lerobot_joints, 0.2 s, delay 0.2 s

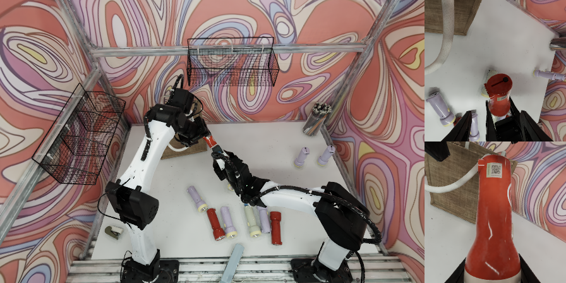R joints 51 103 61 23 27 -9, 381 45 193, 88 37 -30, 45 -84 29, 49. L joints -20 110 124 -74 15 -40, 409 113 285, 36 -40 -84, 19 -85 49, 57. Camera -94 65 882, 63 1 -78, -1 -100 -2
{"right_j1.pos": 51.3, "right_j2.pos": 102.6, "right_j3.pos": 60.9, "right_j4.pos": 22.5, "right_j5.pos": 27.3, "right_j6.pos": -8.8, "right_grip.pos": 50, "left_j1.pos": -19.5, "left_j2.pos": 109.6, "left_j3.pos": 123.6, "left_j4.pos": -74.5, "left_j5.pos": 15.0, "left_j6.pos": -39.8, "left_grip.pos": 59}

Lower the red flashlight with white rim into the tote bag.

{"right_j1.pos": 51.8, "right_j2.pos": 103.0, "right_j3.pos": 60.8, "right_j4.pos": 24.4, "right_j5.pos": 27.3, "right_j6.pos": -8.7, "right_grip.pos": 6, "left_j1.pos": -19.8, "left_j2.pos": 110.2, "left_j3.pos": 124.2, "left_j4.pos": -75.1, "left_j5.pos": 15.2, "left_j6.pos": -40.3, "left_grip.pos": 60}
